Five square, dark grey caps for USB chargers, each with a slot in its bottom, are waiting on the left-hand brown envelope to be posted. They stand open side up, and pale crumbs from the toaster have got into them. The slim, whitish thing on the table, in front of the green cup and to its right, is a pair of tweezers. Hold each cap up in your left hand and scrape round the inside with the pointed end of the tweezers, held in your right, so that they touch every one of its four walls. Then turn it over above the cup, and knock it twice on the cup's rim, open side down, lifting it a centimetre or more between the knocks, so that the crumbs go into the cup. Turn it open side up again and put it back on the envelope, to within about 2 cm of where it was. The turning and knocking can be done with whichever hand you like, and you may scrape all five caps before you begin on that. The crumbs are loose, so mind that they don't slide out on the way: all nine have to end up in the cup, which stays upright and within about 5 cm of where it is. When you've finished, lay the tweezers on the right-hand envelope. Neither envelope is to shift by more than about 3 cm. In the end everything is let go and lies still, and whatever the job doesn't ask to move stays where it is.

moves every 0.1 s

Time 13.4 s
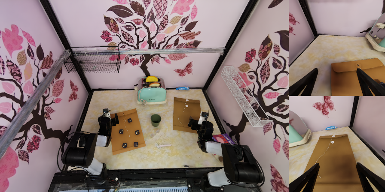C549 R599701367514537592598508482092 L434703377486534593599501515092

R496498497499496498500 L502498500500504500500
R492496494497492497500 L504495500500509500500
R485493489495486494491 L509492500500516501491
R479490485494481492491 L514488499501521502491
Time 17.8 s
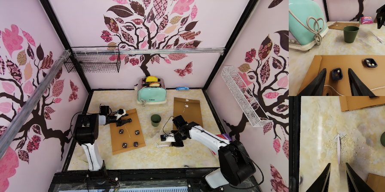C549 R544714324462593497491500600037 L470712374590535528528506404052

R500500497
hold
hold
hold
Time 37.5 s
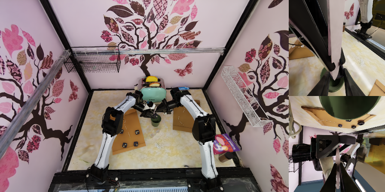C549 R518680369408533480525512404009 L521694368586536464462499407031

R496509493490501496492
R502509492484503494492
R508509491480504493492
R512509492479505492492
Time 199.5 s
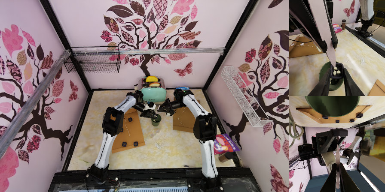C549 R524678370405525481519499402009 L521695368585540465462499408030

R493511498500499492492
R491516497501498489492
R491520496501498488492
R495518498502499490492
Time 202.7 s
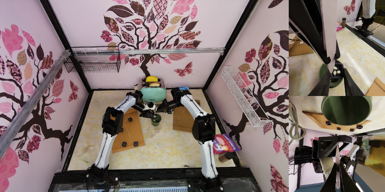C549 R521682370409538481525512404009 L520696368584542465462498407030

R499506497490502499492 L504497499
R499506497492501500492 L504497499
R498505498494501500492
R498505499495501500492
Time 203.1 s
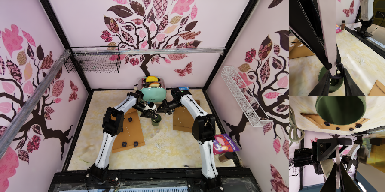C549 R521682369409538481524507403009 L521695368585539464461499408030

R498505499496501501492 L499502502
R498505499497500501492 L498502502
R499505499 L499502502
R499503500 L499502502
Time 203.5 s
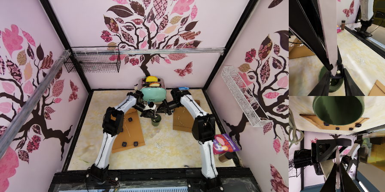C549 R521682369409537480523505403009 L521695368585539464461499408030

R499504500 L499502502
R499504500 L499502502
R499504500 L499502501
R499504500 L499502501
R499504500
R499504500
R499504500
R500504501
R500504501
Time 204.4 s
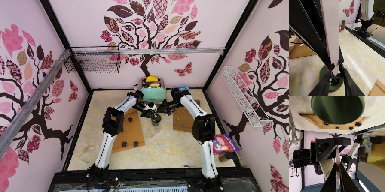C549 R520682369409536480523505403009 L521695368585539464461499408030

R500504501
R500503501
hold
hold
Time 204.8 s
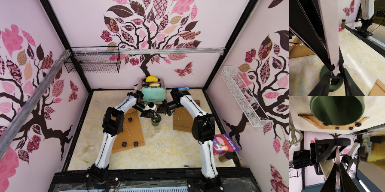C549 R520683369409536480523504403009 L521696368584540464461499408030

hold
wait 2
R497501503508498500492
R492502505514496500492
R491501502509497500492
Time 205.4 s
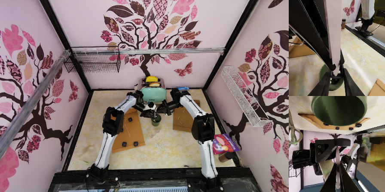C549 R520683369409536480524506403009 L521696368584540465461499408030

R490500498502498499492
R494500494494500497492 L502498497
R496499490487502496492 L503498497
R500500488482504495492 L503498497
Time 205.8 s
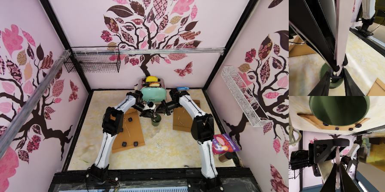C549 R519684368410537479524504403009 L520696369584541465462499407030

R505500488480505494492 L503498498
R511501491482505494492 L502498498
R515501494484506494492
R517501499490505496492 L499499502
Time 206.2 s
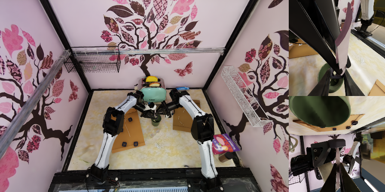C549 R520684367410537477521491403009 L521696367584540464461499408030

R517501502495504497492 L498499503
R515500505502502499492 L497499503
R513500509508501501492 L498500502
R507500510514499502492
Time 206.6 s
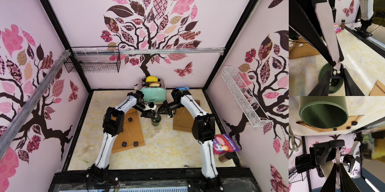C549 R522684368410537479520493402009 L522696368584540464461499408030

R501500512519497503492
R496499510519496504492
R493499508518495503492
R491498504513496503492
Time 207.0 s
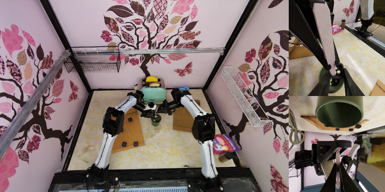C549 R521684370409537481524507403009 L521696368585540464461500408030

R488498502510497503492
R489497498503498502492
R489497494496499501492 L501500498
R496491493489502503492 L503500497
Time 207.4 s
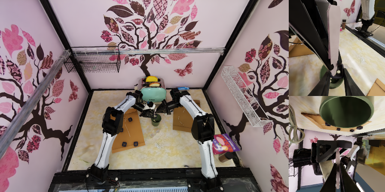C549 R520684370409537481525511404009 L520696369585540465462499407030

R502485493485503505492 L503500498
R505479496486504510492 L503500498
R507474500488504513492 L503500499
R519477510492507513492
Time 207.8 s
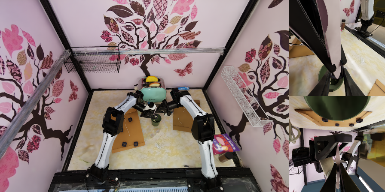C549 R519681369407530479523503403009 L521696368584540464461499408030

R531482517495510509492
R532488518496510506492 L497500503
R535492517497510503492 L497500503499495500490
R534492515498509502492 L498500503498492500490
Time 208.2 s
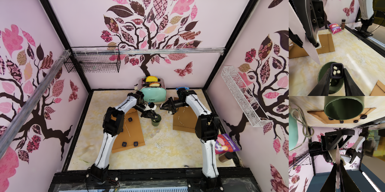C549 R529678375403523488512501401009 L521698367584540464462497408030

R536493515499509502492 L499498502496487500490
R536493514498509502492 L501487506498484499490
R529493511499508502492 L503479510502486498490
R526494509499507501492 L504478514504487497490
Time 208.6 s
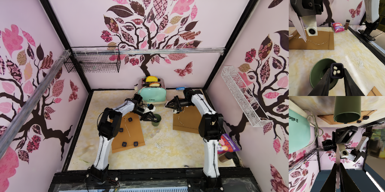C549 R538678379403523495505500400009 L520700365587539471473488404030

R522494507499506501492 L504483514504489498490
R520493506499505501492 L502490510502490499490
R518493505499505501492 L501491510502491500490
R518493505499505501492 L501490509503492500490
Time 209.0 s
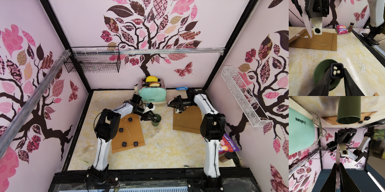C549 R543678381403523500500500400009 L521699367590537478482486403030

R517493504499505501492 L501488508504492501490
R515494504499504501492 L501488507505493501490
R514493503499504501492 L501488507505494501490
R513493502500503501492 L502489507505495501490
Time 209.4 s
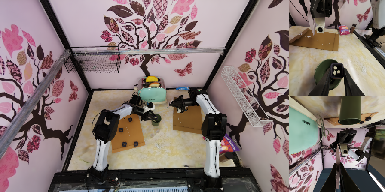C549 R547678383403523503497500400009 L521698367591537482487485402030

R510493501 L502491506503488501490
R508493500 L501492506500482501490
R506493500 L502489507499477501490
R505493500 L505483515500474501490
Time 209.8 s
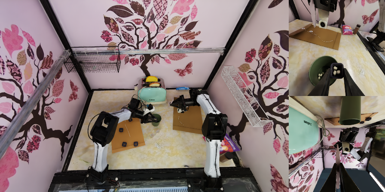C549 R548678383403523503497500400009 L520700365592539491500477403030

R505493500 L505481519501472500490
R505493500 L504482520501471500490
R505493500 L503483520501473499490
R504494500 L502483520502475499490
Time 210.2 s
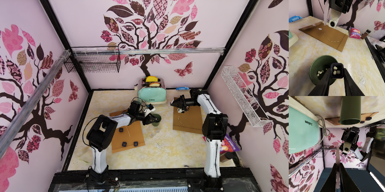C549 R549678383403522504496499400009 L522700365591542509522471407030

R502494499 L501482519504481499490
R500495499 L500482517506487498490
R499495499 L499483515507491498490
R499495499 L498485512507493498490
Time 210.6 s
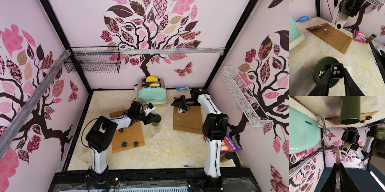C549 R549678383402522504495499400009 L522699367589542516531470410030

R499495500 L498485510507495499490
R499495500 L498485509507495499490
R499496500 L499486508507496499490
R499497499 L500490506505498499490
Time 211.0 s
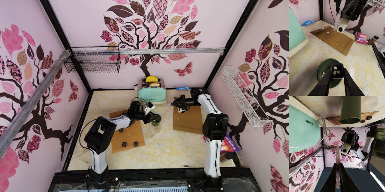C549 R549677383402522504495500400009 L522696369589540522534474410030

R500498499 L500497503
R500498499
L500502500
hold
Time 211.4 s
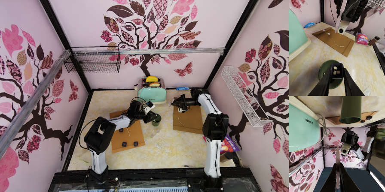C549 R549676383402522505495500400009 L522695370589540523535475409030

L500502499
L500502499
hold
L500502499
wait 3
R506502501502501497492 L500502500478491495490
R511502503505502494492 L500502499457482489490
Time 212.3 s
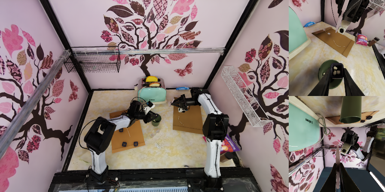C549 R549676383403522505495500400009 L522695370589540523537468413030

R516507503508502488492 L500501500439474484490
R520512504512502481492 L500501500429470482490
R519520503513500476492 L500501500425468481490
R517527501512499473492 L500501500423467480490
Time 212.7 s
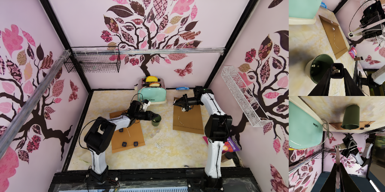C549 R554678383407535509494509401009 L522696370589540523546420462030

R515533501510498472492 L500501500422466480490
R515536500509497471492 L500501500421466479490
R516536501509496470492 L500500500421466479490
R516536501509496469492 L500500500421466479490
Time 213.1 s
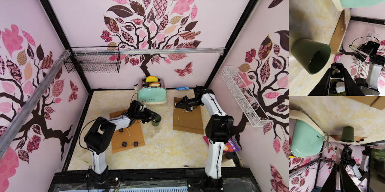C549 R558686382417556510499515401009 L522696370589540523529413540030

R515535500508495469492 L500501501439480483490
R515533500508495469492 L500501501458495486490
R517532501508495469492 L501502501472507487490
R519531501508495469492 L500503504478513488490
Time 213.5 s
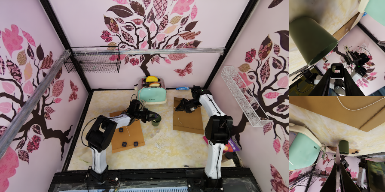C549 R560693380432572509507518402009 L522695370592536516514432572030

R521529503508495468492 L500503501480516489490
R523527504508495468492 L501502498480517490490
R524525504508495468492 L500502494478517491490
R525524504508496468492 L499504494476516492490
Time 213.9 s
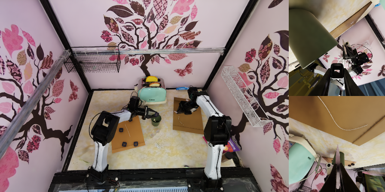C549 R565702378455589509518518403009 L523695372596527496519443580030

R526522504508496468492 L498505493474514495490
R527519506508496468492 L497506494473512497490
R528516507508495468492 L497506489478511498490
R529514508508495468492 L496507484484510498490
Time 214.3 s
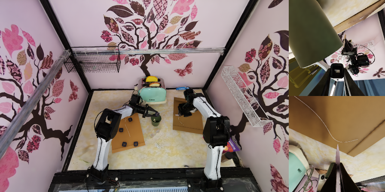C549 R570707377478597510526515405009 L524695372596521481527456586030

R529512507508496468492 L496509477485511498490
R529511507509496467492 L498509474483512499490
R529508507509496467492 L499508477481510500490
R529506508510496467492 L498508479479508502490
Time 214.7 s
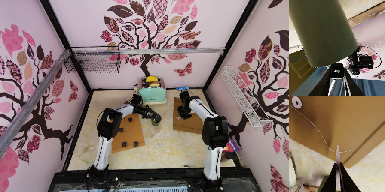C549 R575712375503599512534511407009 L523696368594519471534464587030

R529505509510496468492 L498508479477506503490
R528505509510497468492 L499507480476506504490
R525509510510497472492 L499506483480504503490
R521513510510498476492 L499505486484503502490
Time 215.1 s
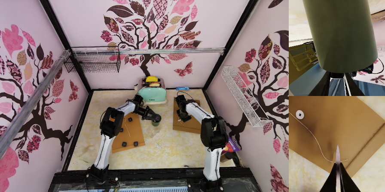C549 R580717374525595517540506409009 L523697365592518465539476589030

R518514509507499482492 L498504488487502501490
R515512510504499486492 L499503491490501500490
R512509511503499489492 L500503494491501500490
R510513507501499490492 L500504494492501499490
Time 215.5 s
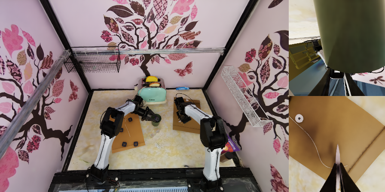C549 R581719374531593520541506409009 L523696363592517463540480590030

R509517505499499491492 L500504495492501500490
R509520502497499491492 L500504496494500500490
R509523501496499491492
R509522501496499491492 L500498500
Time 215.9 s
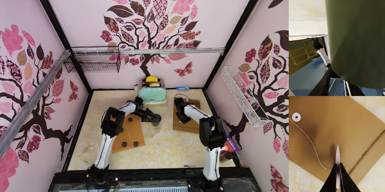C549 R582721374532593519541504409009 L523698362591514462540485590030

R509518501498499491492 L500498500
R509516502498499491492 L500497500
R509516502498499491492 L500498500
R509516502498499491492 L500497500
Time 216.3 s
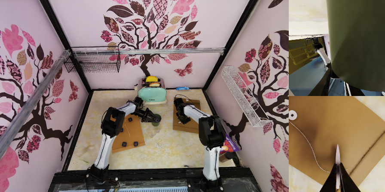C549 R582723374532593517542503409009 L523699362591514462540486591030

R508515502498499492492 L500496500
R508513502499499492492 L500496500
R508512503499499492492 L500496500
R508512503499499492492 L500495500
